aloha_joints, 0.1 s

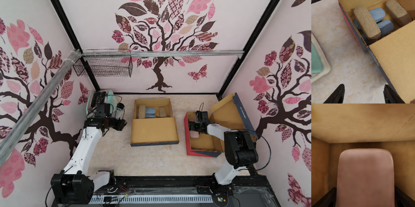R joints 8 101 52 -10 -3 12, 393 -243 24, 50 12 -86, -2 -99 -15, 79. L joints 1 69 63 -49 17 21, 310 263 202, 55 -27 -79, -43 -90 1, 54. Camera -102 31 887, 64 2 -77, 4 -100 0
[0.014, 1.208, 1.106, -0.862, 0.289, 0.371, 0.58, 0.132, 1.762, 0.909, -0.182, -0.050, 0.206, 0.84]

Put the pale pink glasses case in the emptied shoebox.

[0.014, 1.208, 1.106, -0.862, 0.289, 0.371, 0.58, 0.104, 1.677, 0.930, -0.297, -0.063, 0.183, 0.84]
